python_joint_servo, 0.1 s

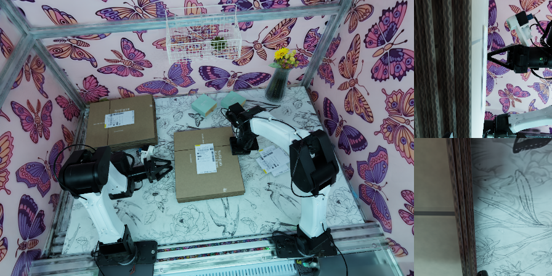R joints 28 117 90 -63 -2 24, 339 -121 67, -2 4 -100, 7 -100 -4, 0. L joints 7 118 25 64 81 -62, 300 170 70, 25 -96 -7, 3 -7 100, 48. Camera -82 12 876, 53 0 -85, -4 -100 -3
right.servo_j([0.481, 2.038, 1.568, -1.093, -0.031, 0.413])
right.gripper.move(0.000)
left.servo_j([0.116, 2.060, 0.444, 1.124, 1.412, -1.088])
left.gripper.move(0.048)

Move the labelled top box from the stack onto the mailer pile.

right.servo_j([0.481, 2.038, 1.568, -1.093, -0.028, 0.413])
right.gripper.move(0.042)
